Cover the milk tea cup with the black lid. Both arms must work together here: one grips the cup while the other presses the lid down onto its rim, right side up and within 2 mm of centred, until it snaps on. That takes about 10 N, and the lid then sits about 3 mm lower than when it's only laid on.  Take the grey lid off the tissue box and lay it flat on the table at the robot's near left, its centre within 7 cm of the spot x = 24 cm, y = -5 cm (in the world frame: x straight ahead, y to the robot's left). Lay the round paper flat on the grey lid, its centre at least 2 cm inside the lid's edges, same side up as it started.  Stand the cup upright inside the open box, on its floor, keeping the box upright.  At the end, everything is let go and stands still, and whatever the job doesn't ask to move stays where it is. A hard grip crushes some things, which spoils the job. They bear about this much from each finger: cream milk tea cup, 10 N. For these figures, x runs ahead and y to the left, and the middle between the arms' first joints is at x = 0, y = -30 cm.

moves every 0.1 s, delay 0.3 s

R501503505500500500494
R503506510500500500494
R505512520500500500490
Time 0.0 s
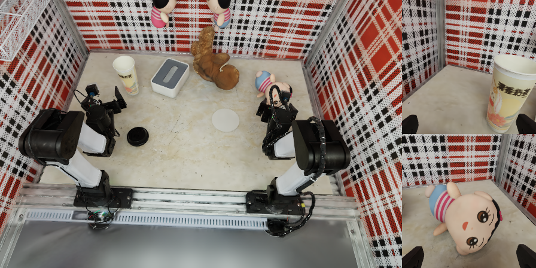C560 R578685393527520594596498473094 L407676396475502597597492525094

R506511530503500500493
R506506532505499500495
R504501527506499500500
R502494519507499500500
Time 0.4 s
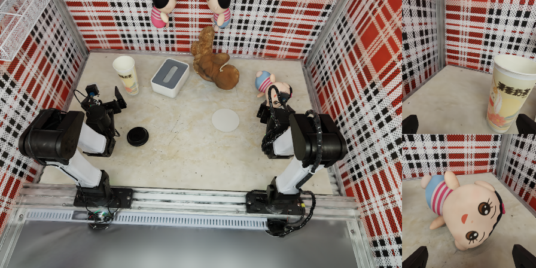C560 R579691396528524593596497472084 L407676396475502597597492525094

R500492514507499500500
R500492509505499500500
R501492507504499500500
R501491506504499500500
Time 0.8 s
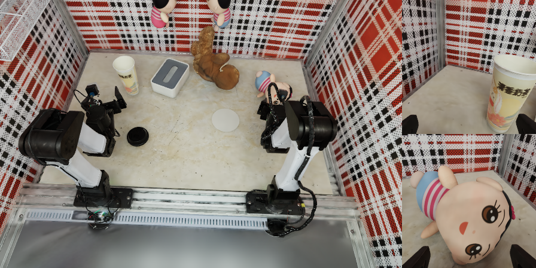C560 R581696402528524593596498472082 L407676396475502597597492525094

R501491506504499499500
R500492505504499499494
R500492505504500499494
R500494504503500500488
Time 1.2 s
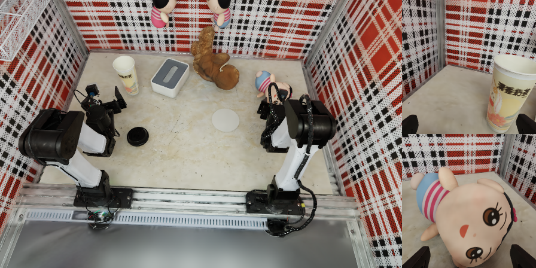C560 R581696403527523593596498473082 L407676396475502597597492525094

R500497503501500500488
R500499501500500500488
R500501500500500500488
R500501499500500500492
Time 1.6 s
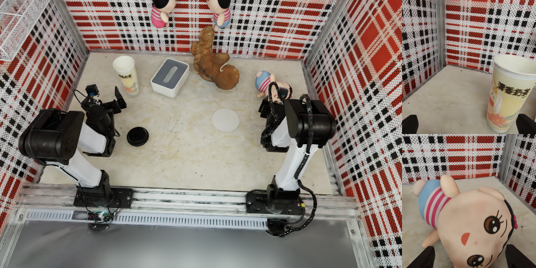C560 R581694404527520594596498473069 L407676396475502597597492525094

hold
R499498496
R498495493
R496483482
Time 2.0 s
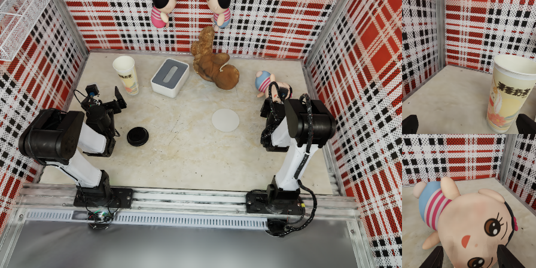C560 R581693405527519594596498473055 L407676396475502597597492525094

R493472471
R494470469
R492478473
R495500482494501500500
R498514488491501500500
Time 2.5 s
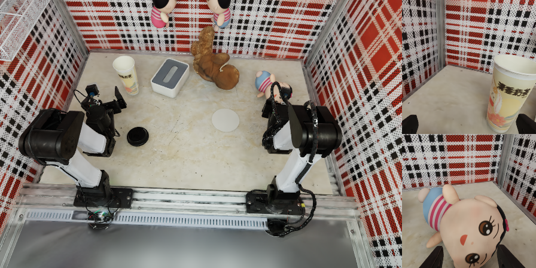C560 R581686400527516595596499473055 L407676396475502597597492525094

R500517492492502500500
R500514493494501500500
R499510494496501500500
R499508494496501500500
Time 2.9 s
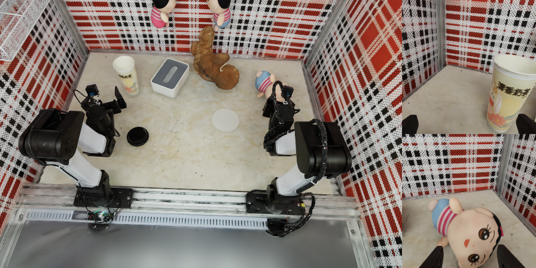C560 R579680396526515595597499474055 L407676396475502597597492525094

R499506495497501500500
R500502497
hold
hold
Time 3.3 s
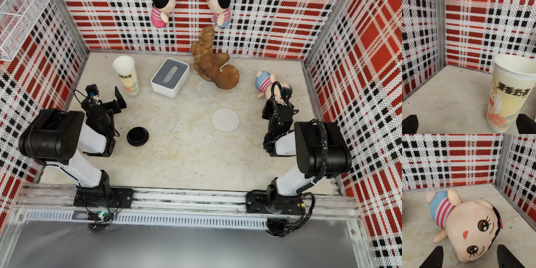C560 R579683395526519595596498473055 L407676396475502597597492525094

hold
hold
hold
hold
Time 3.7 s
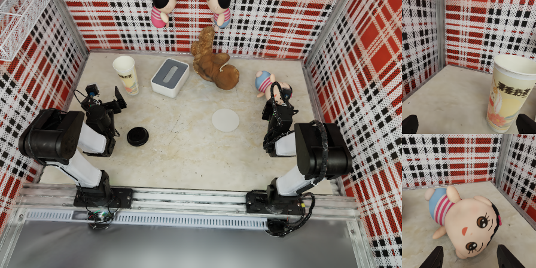C560 R579683395527520594596497473055 L407676396475502597597492525094

hold
R500497504 L500500500500500500478
R501494508502500500500 L500500500500500500478
R504487518504500499500 L500500500500500500488
R506480528507500499500
R507480533507500499500
R508483532506499498500
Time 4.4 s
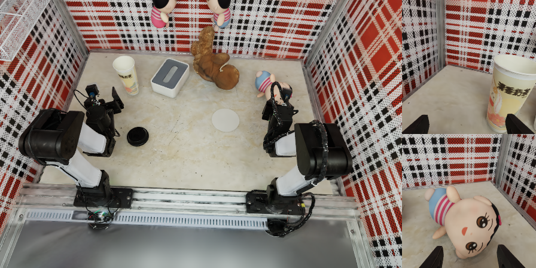C560 R579683395527520594596498473055 L407676396475502597597492525073

R507489525504499498500
R505493521503499498500
R503495516502498498500
R503494514502498498500
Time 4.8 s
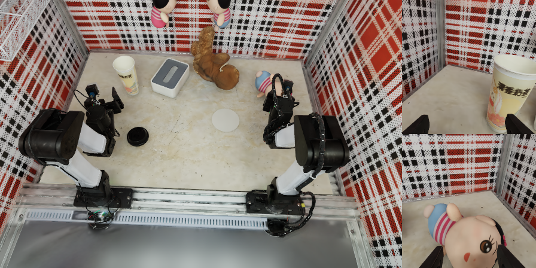C560 R581679403528515595596499472055 L407676396475502597597492525072

R504493512502499498500
R503493511
R503497510499499499500
R503499509496499499500
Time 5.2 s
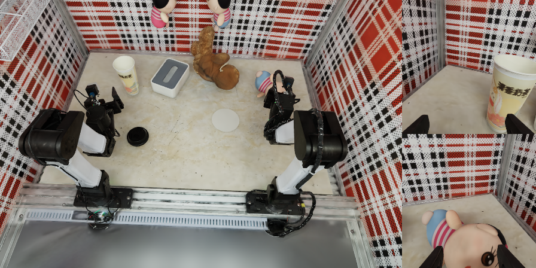C560 R581678406528514595596499472055 L407676396475502597597492525072

R503501509494499500500
R503501508493499501500
R503500507495498501500
R503501507497498501500
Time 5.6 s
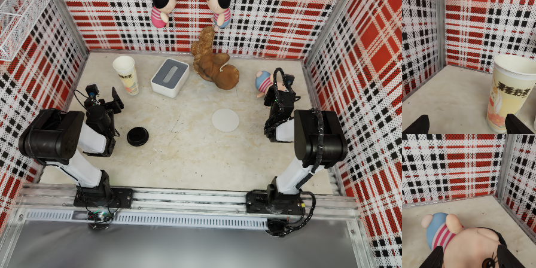C560 R581678408528516595596499472055 L407676396475502597597492525072

R502503507
R502502508499499501500
R502503509
R502504510499498502500
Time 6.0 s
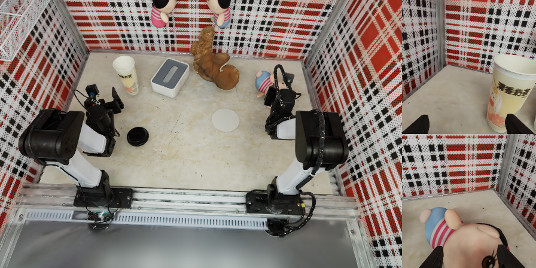C560 R582679408527521594596498473055 L407676396475502597597492525072

R502506510 L500499500
R502504510 L500498500
R502503509500496504523
R503500508501493506523 L500497500
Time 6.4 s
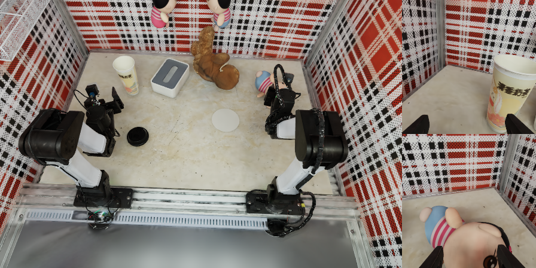C560 R582680409526522594596499473055 L407676396475502597597492525072

R503498507501493506513 L500496500
R501498507501494505500 L500495500
R497498507500501497500 L500495500
R498497507499509490500 L500496500
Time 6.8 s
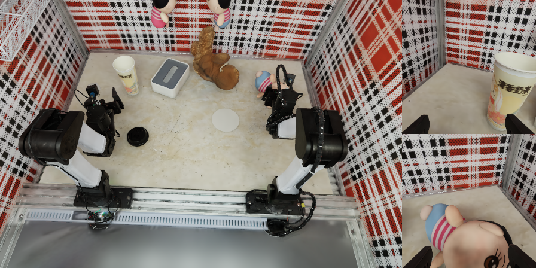C560 R583682409523524594597502476077 L407677396475503597597493525072

R500496506499510489500 L500498500
R503498506499509491500
R509498503500504497500
R509497503501498502500
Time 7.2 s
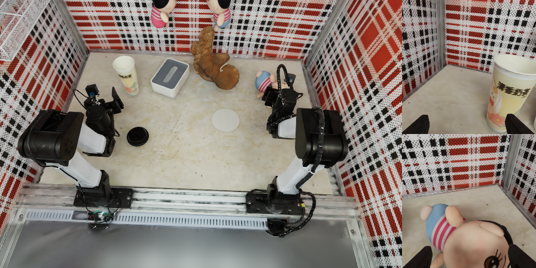C560 R581681410524524594597501475078 L407676396475502597597492525072

R506493500502497501500
R503488497503497500500 L500501501
R500489497503498500500
R500493499
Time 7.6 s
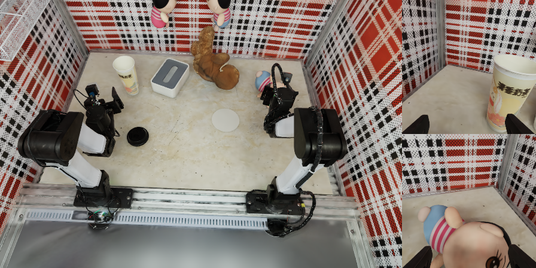C560 R582681410528523593596498472078 L407676396475502597597492525072

hold
hold
hold
hold
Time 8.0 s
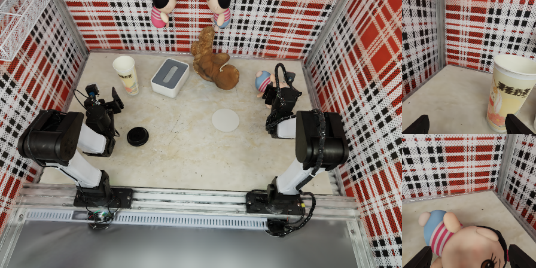C560 R582678409528521594596499472078 L407676396475502597597492525072

hold
hold
hold
hold
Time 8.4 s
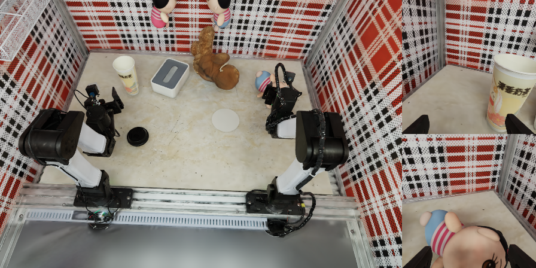C560 R582678409527521594596499473078 L407676396475502597597492525072

hold
hold
hold
hold
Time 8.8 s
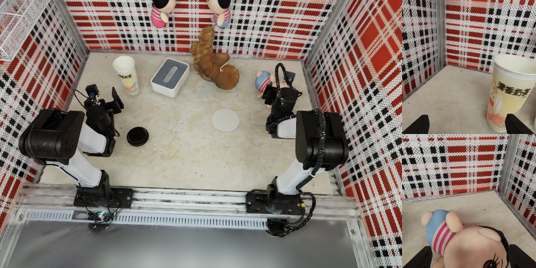C560 R582678409526521594596499474078 L407676396475502597597492525072

R491500497499498500500 L501501502499503500500
R481500494497495500500 L502502504498506500500
R458500486493488500500 L503505509496514501511
R436498478490481501500 L504509513493520501511
R419498473487476501500 L508512517491527502514
R415504470484475501500 L514515519489532503508
R415514469480475499500 L519519519488537505508
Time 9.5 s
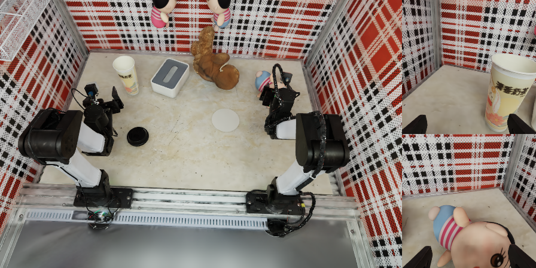C560 R576678407520523595598499479078 L406676397481503598598492519079

R416516470478476498500 L521523519487540506500
R416512472479477497506 L523526517487542506500
R417509471480477496506 L523525514487542507500
R418511470481478495500 L522522508489536505500
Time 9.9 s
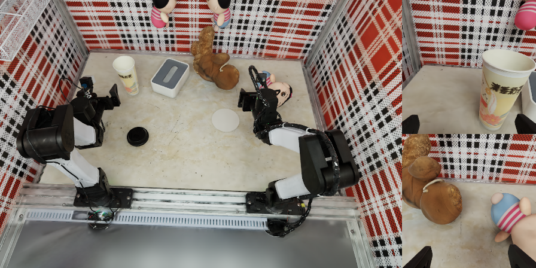C560 R547677400493535594600498508078 L406678404506509599600495495092

R419517470480478493500 L520519502491529504500
R420522469480479491500 L517518495493520502500
R421521468481479490500 L512515492494512501500
R421520468483479490500 L507511493496507500500
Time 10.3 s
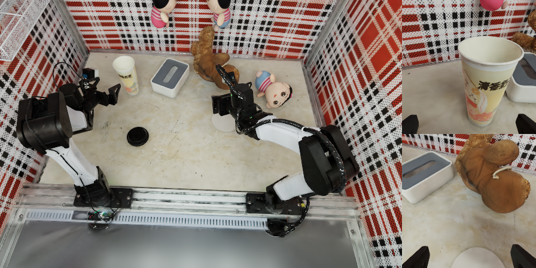C560 R518678394470549582594498535083 L409681411538518591592500461093

R422520467484479490500 L503507495497504500500
R423522466485479489506 L501505497498502500500
R424523465486479488506 L500504497
R425524463488479488500 L499503498
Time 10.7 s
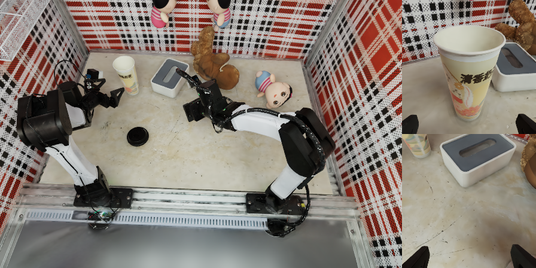C560 R490683387457564564582498557083 L412684410549522585587500450093

R426524462489479488500 L499502499
R431525461491479488500
R436526462492480488500
R455522468494484490500
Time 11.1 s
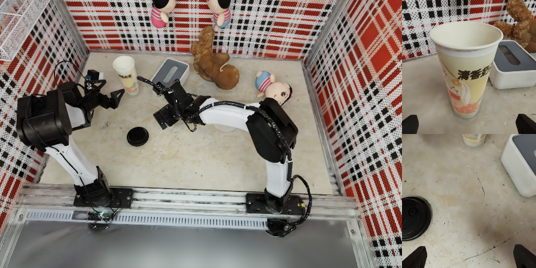C560 R462690379450574546567500574088 L412685409550523584586499449093

R470518474495488491500
R490512481496493492500
R497505488497496495500
R502503490498497496500
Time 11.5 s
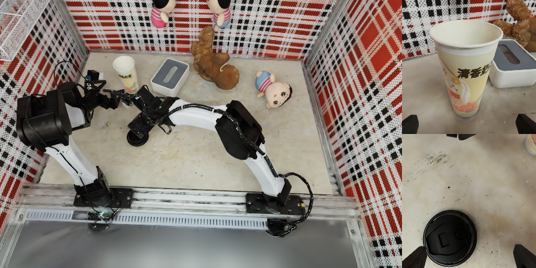C560 R440697371448579532552500585088 L412685409550524583586499449093

R501502491498498497500
R500501492498498497500
R500501492498498497500
R499501493
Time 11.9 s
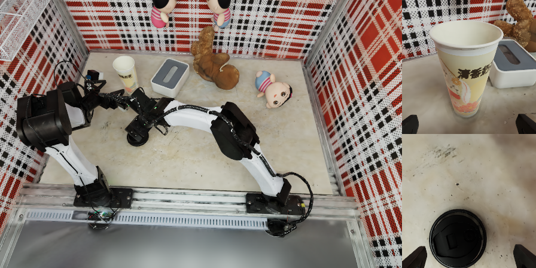C560 R438699370450581529549500587088 L412685409550524583586499449093

R499502494
R500504496
R501503499
hold
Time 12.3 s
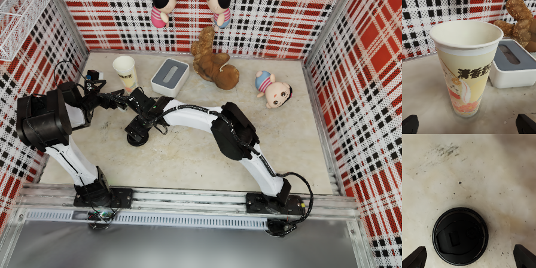C560 R438698368450583527548500588088 L412685409550524583586499449093

R500499502
R499498502
R499498502
R499498502
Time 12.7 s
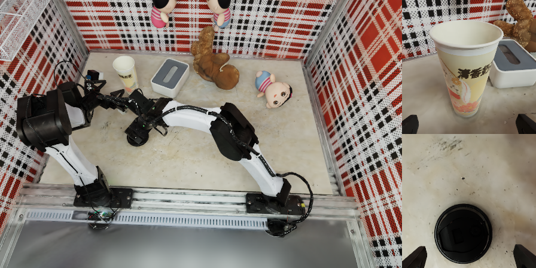C560 R438699367452584526547500588088 L412685409550524583586499449093

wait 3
R499505500
R497511499
R494523497501499500494
R492534494501499500494
R493536493500499500494
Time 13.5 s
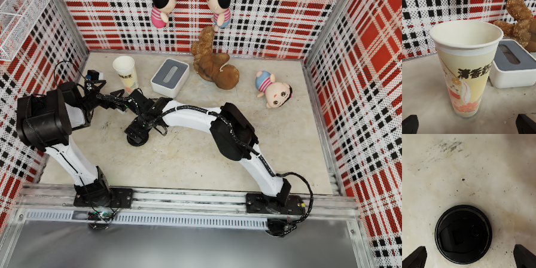C560 R438699368451583526547500588088 L412685409550524583586499449093

R496535493
R498524496
R499514498
R499507498
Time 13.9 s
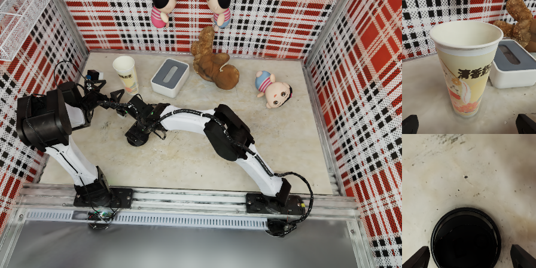C560 R436707367451584525547500589082 L412685409550524583586499449093

R500506497
R501507497
R503508496
R503508496500500499494
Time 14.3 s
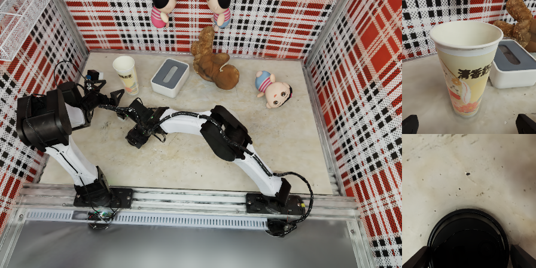C560 R435710367450583526546500589081 L412685409550524583586499449093

R503508496500500499494
R502506496500500499488
R500502498500500500488
R501502498500500499488
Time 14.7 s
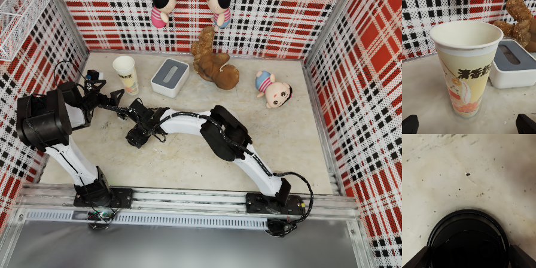C560 R435711367450583526546500589077 L412685409550524583586499449093

R502502499500500499494
R502502499500500499494
R502502499500500499494
R502497498500500499504
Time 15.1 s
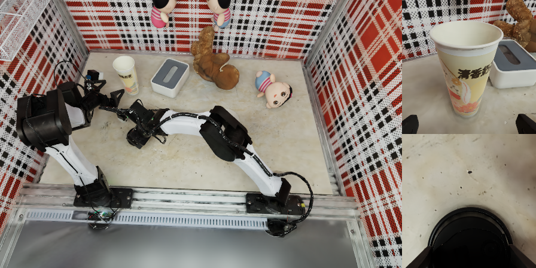C560 R435712366450583526546500589073 L412685409550524583586499449093

R502492498
R502477498
R502461499
R502452499
R500445501
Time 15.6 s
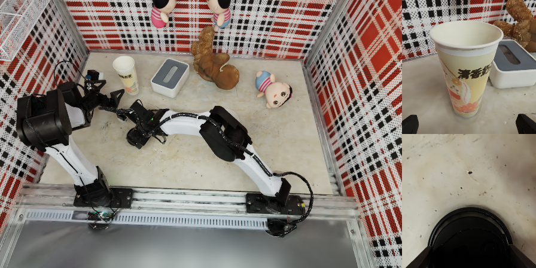C560 R435712366450583526546500589073 L412685409550524583586499449093

R498450503501500503500
R498457503502500504500
R498464503502500505500
R498468503502500505500
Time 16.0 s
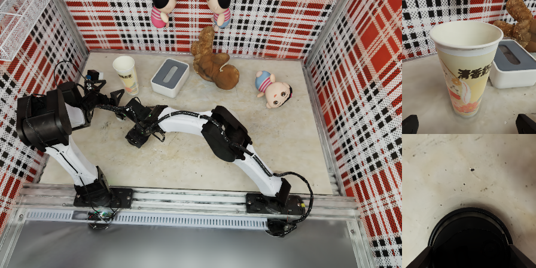C560 R436708365454585524546500589073 L412685409550524583586499449093

R497468504502500505500
R497468504502501505500
R496471505502501505500
R495477505502501505500
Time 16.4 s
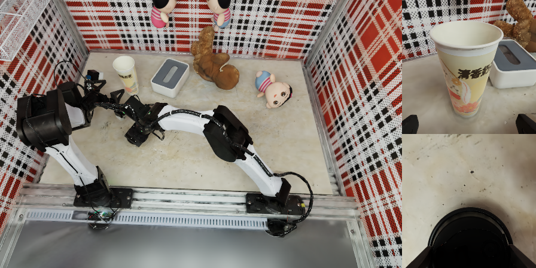C560 R436705365454586523546500589073 L412685409550524583586499449093

R497488504
R500499502
R500504502
R500505502
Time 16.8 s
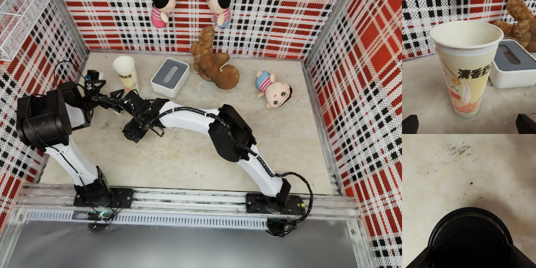C560 R435697365451583525546500589073 L412685409550524584586499449093

R500505502
R500504502
R500504501
R500504501
R500504501
R499504500
R499504500
R507501498 L503500505
R515497498500500499500 L506501510
R537488493499499497500 L512501523
R554472489499497498500 L519502533
R568454490500495501500 L522502540
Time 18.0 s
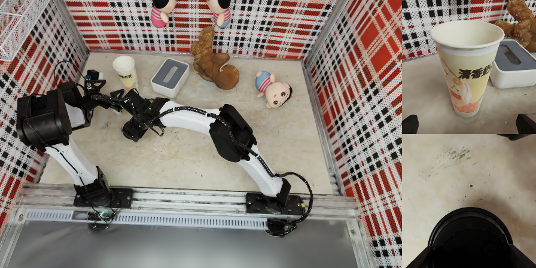C560 R435697365450583525546500589073 L412685410549524584586499449093

R574445490501493502500 L521502541
R577450491502491502500 L516501534500498499496
R580460490501489500500 L512501527
R581469494499487499500 L507501517499498499495
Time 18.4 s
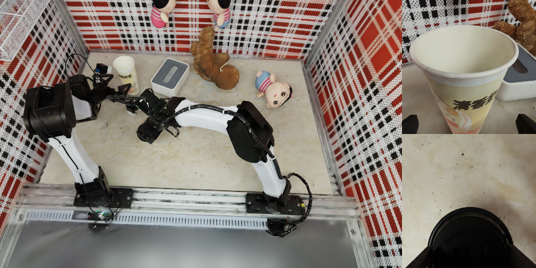C560 R453692362453585524546501589073 L419687420551524583585500448093

R582472498499486498500 L504501511
R579473507498487498500 L503501506499499499495
R576475511498487498500 L503502502498499499495
R567478518496488497500 L503504500498500499495
